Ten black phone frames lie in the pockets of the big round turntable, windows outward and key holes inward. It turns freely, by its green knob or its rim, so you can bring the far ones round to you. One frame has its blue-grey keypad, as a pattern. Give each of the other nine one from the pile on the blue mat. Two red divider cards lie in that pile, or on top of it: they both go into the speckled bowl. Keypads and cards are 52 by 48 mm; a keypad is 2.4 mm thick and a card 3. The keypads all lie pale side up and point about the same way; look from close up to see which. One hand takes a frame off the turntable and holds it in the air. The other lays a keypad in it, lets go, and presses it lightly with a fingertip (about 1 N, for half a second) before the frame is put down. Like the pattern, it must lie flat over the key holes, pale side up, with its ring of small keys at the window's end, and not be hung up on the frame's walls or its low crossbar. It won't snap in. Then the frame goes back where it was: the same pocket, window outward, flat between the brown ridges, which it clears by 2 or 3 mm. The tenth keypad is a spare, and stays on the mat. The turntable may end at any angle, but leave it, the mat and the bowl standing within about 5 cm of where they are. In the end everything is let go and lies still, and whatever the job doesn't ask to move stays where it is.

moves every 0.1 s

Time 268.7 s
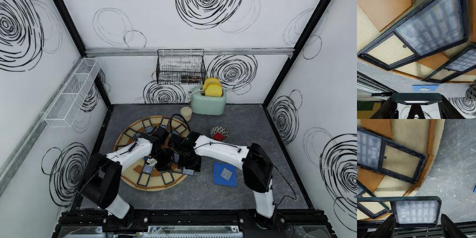C550 R513701334500600499599499484063 L492701337547588493516499599054

R500483500
R499483501
R508488499
R517492497
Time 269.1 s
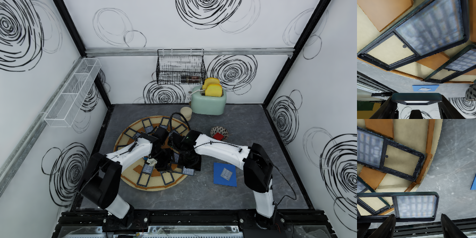C550 R514699333501600498599498485063 L492701337547588493516499599054

R523494496
R523492497
R516488502503500504500
R507491505503500505500
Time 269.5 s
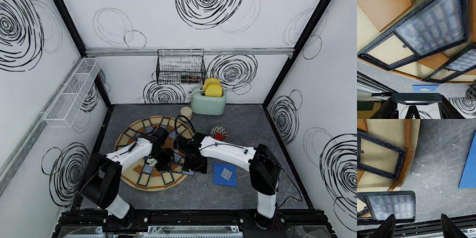C550 R521700331504600497599496485063 L492701337547588493516499599054

R502496505503500504500
R499497505502500504500
R499498505502501503500
R499498505502501503500
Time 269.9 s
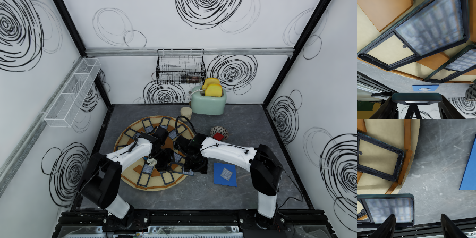C550 R521701331503600498599497486063 L492701337547588493516499599054

R500498504502501503500
R501500504502501503500
R501500504
R501499503
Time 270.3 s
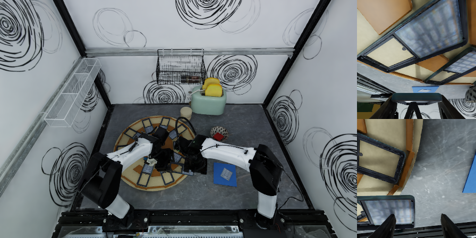C550 R521703331502600498599498486063 L492702337546589494516499599054

R502497503 L501497499
R503496503 L502497499
R503496502 L502497498
R503495502 L502497498
R503495502 L502497498
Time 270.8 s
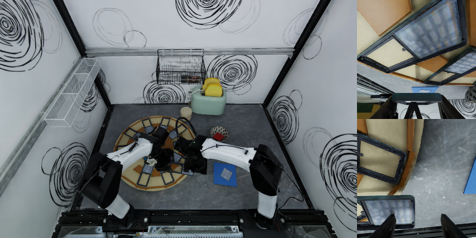C550 R521703331501600499599499486063 L492702337545589494515499599054

R503495502 L502497499
R502496503 L501497499
R501497502 L500498499
R500498501
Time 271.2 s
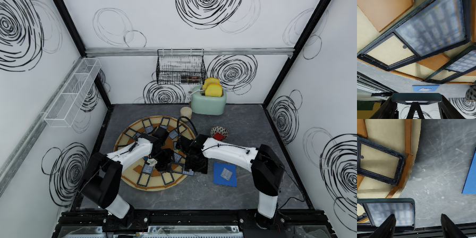C550 R521703332500600499599500485063 L492702337547588493516500599054

hold
hold
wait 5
R499486500
R499472500
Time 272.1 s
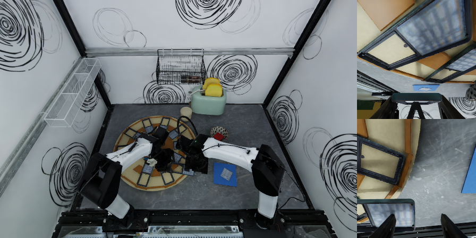C550 R521701332500600499599499485063 L492701336547588492516500599054

R500464500
R501462500 L499502503
R511473497 L489503503501495501490
R518485495 L478503504501491501490
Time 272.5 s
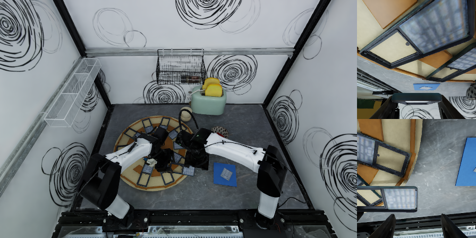C550 R521692333499600500599501485063 L491701336548588493515500599054

R524492494 L464503504501486501490
R528497493 L457504505502483501490
R527499493 L457504503501484501490
R526499494 L457505502501484501490
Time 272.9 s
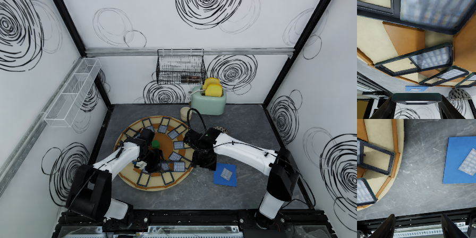C550 R529690331500600500599500484063 L480700337549587501499499600054

R525499494 L457506503501484501490
R524499495 L458506501500485501490
R524499496 L457506500500485501490
R524499496 L457506499500485501490
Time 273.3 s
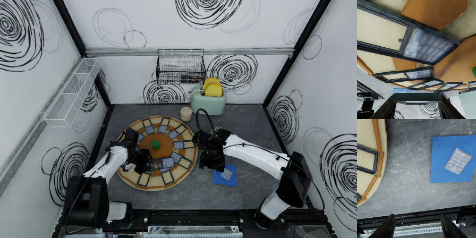C550 R539689329500600499599499483063 L464700339547587514478497597054

R523499496 L459506498500485501490
R513500498 L459506497499486500490
R505500499 L458506498499485500490
L459506497499486500490
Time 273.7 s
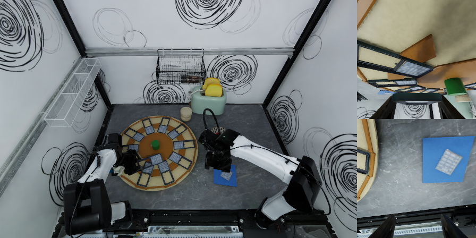C550 R543689329500600500599500484063 L450701339543587523459496591054

R500502499 L460506496499486500490
R499502499 L460506497499486500490
R499502499 L461506497499486500490
R499502499 L462508498499487499490
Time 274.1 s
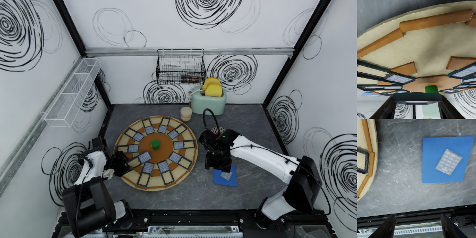C550 R544689329500600500599500485063 L436701339538587531444495583054

R499502500 L466510499499488499490
L470510501500489499490
L476508503501492500490
L484511504501495501490
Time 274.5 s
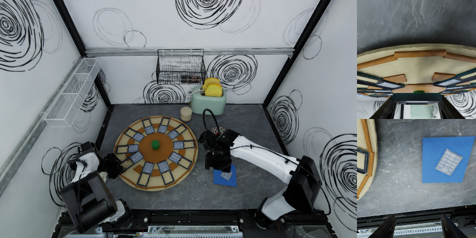C550 R544689329500600500599500485063 L427703338535587535434496575054

L491515504
L495517503
L496518501
L496517501
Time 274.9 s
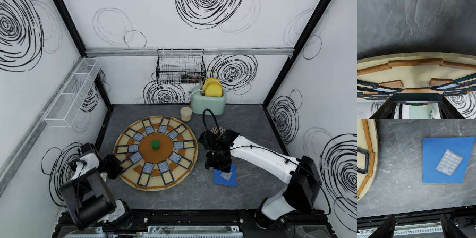C550 R543689329500600500599500485063 L426706339535587536434495575054

L496516501
L496517500
L496516500
L496513500
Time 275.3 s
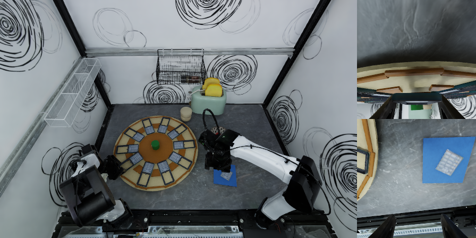C550 R543689329500600500599500485063 L426709339534587536434495575054

L497510500
L498508500
L498508499
L498508498
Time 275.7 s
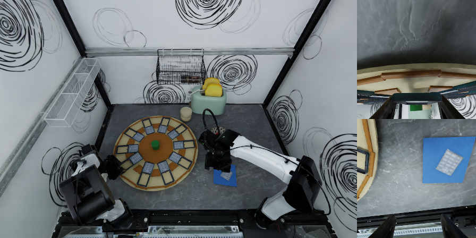C550 R543689329500600500599500485063 L425709339534587537434494575054

L499508498
L499507498
L499504499
L499501500
